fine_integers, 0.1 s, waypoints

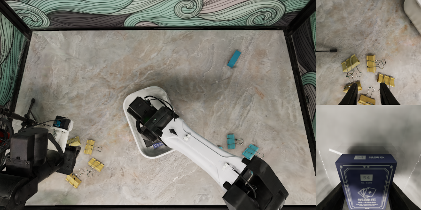R 289 3 28, 7 4 -100, 39 -92 -1, 58. L 227 263 123, 41 -11 -91, -23 -97 1, 36. Camera 166 -4 753, 30 1 -95, 0 -100 -1
28871,294,2791,-30497,-6168,-1207,5762,22682,26285,12290,29866,-3437,6566,3591

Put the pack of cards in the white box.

28808,-14,2256,-30594,-6336,-1303,1613,22881,26453,12750,29944,-3392,6863,3636
